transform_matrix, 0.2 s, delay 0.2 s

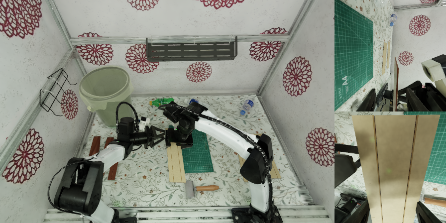R 274 20 182, 0 26 -97, -1 -97 -26, 67. L 337 71 175, 25 -93 -28, 3 -28 96, 43. Camera -104 68 878, 64 -3 -77, -7 -100 -2
right matrix: 1.000 -0.006 0.001 0.274 -0.006 -0.966 0.260 0.020 -0.001 -0.260 -0.966 0.182; gripper: 0.067
left matrix: 0.969 0.028 0.246 0.337 0.243 -0.280 -0.929 0.071 0.043 0.960 -0.278 0.175; gripper: 0.043

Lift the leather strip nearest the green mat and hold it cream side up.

right matrix: 1.000 -0.001 0.008 0.272 -0.003 -0.966 0.257 0.021 0.008 -0.257 -0.966 0.184; gripper: 0.061
left matrix: 0.966 -0.006 0.258 0.339 0.248 -0.256 -0.934 0.050 0.072 0.967 -0.246 0.179; gripper: 0.042
